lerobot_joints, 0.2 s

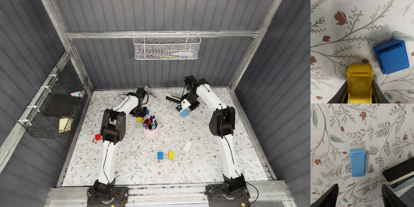R joints 14 141 136 -76 -3 -111, 494 -164 83, 13 10 -99, 80 58 16, 67. L joints -17 135 111 -56 -2 -9, 474 161 18, 16 -2 -99, -15 -99 -1, 31. Camera -128 60 889, 63 -1 -77, -3 -100 -1
{"right_j1.pos": 14.0, "right_j2.pos": 140.7, "right_j3.pos": 136.0, "right_j4.pos": -75.6, "right_j5.pos": -3.3, "right_j6.pos": -111.3, "right_grip.pos": 73, "left_j1.pos": -17.5, "left_j2.pos": 134.8, "left_j3.pos": 110.9, "left_j4.pos": -56.3, "left_j5.pos": -1.8, "left_j6.pos": -9.0, "left_grip.pos": 34}

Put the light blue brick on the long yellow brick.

{"right_j1.pos": 14.0, "right_j2.pos": 140.7, "right_j3.pos": 136.0, "right_j4.pos": -75.6, "right_j5.pos": -3.3, "right_j6.pos": -111.3, "right_grip.pos": 73, "left_j1.pos": -17.2, "left_j2.pos": 132.6, "left_j3.pos": 113.4, "left_j4.pos": -61.3, "left_j5.pos": -1.7, "left_j6.pos": -8.4, "left_grip.pos": 20}
